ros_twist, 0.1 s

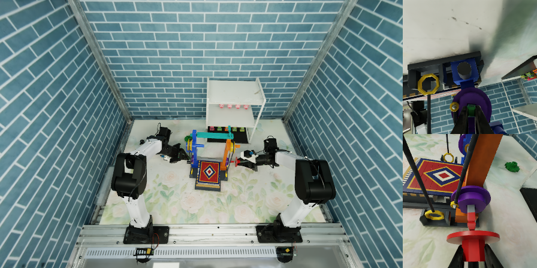R 335 -161 83, 17 86 -48, 98 -10 18, 23. L 361 131 87, 6 -71 -70, 98 -9 18, 10. Camera -122 58 892, 63 -1 -78, -1 -100 0

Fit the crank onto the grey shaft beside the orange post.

right_twist: {linear: {x: -0.004, y: 0.021, z: 0.000}, angular: {x: 0.00, y: -0.11, z: 0.00}}
right_gripper: {position: 0.000}
left_twist: {linear: {x: 0.000, y: 0.000, z: 0.000}, angular: {x: 0.00, y: 0.00, z: 0.00}}
left_gripper: {position: 0.000}
